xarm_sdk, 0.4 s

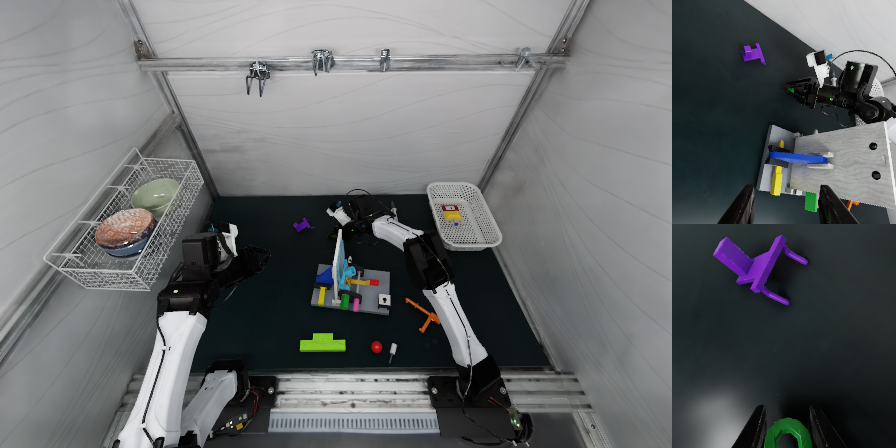R 518 57 22, 25 69 -68, 74 -59 -32, 26. L 264 242 256, 72 -41 -57, 4 -79 62, 43. Camera -134 37 862, 65 1 -76, 0 -100 -1
right.set_servo_cartesian([517.7, 56.7, 21.9, -154.8, -40.9, 34.5])
right.set_gripper_position(229)
left.set_servo_cartesian([263.6, 241.8, 256.0, 132.6, -33.3, 33.6])
left.set_gripper_position(390)

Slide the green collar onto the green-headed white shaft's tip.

right.set_servo_cartesian([474.4, 22.8, 63.4, -134.5, -16.3, 20.3])
right.set_gripper_position(2)
left.set_servo_cartesian([263.6, 241.8, 256.0, 132.6, -33.2, 33.6])
left.set_gripper_position(393)
